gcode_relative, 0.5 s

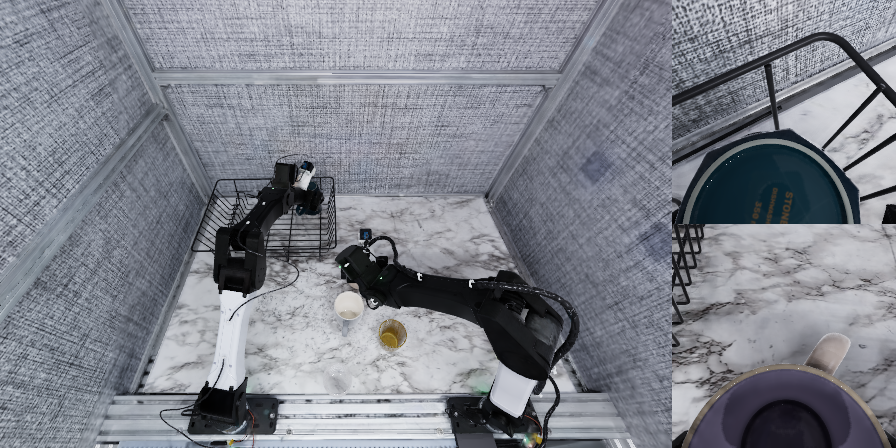R 370 -13 104, 77 1 -63, 1 -100 0, 84. L 646 156 111, 68 -39 -62, -48 -88 2, 95. Camera -61 65 795, 64 0 -77, 0 -100 0

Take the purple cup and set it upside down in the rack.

T1 G91 G1 X11.5 Y2.1 Z54.4 A4.1 B-2.7 C-2.1 S43.3
T2 G91 G1 X-70.1 Y-7.4 Z50.0 A-13.8 B2.1 C-0.3 S94.8
